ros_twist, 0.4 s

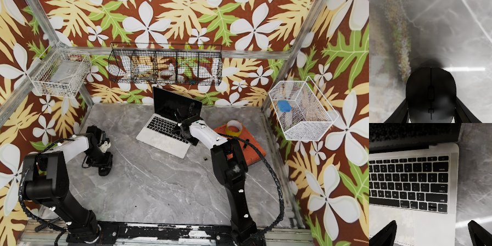R 455 -69 67, 36 8 -93, -39 -89 -23, 94. L 296 339 26, 1 -2 -100, -1 -100 2, 56. Camera -88 -75 888, 61 1 -79, 3 -100 0

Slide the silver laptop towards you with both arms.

right_twist: {linear: {x: 0.000, y: 0.000, z: 0.000}, angular: {x: 0.00, y: 0.00, z: 0.00}}
right_gripper: {position: 0.094}
left_twist: {linear: {x: -0.010, y: 0.000, z: 0.009}, angular: {x: -0.01, y: 0.04, z: 0.00}}
left_gripper: {position: 0.049}
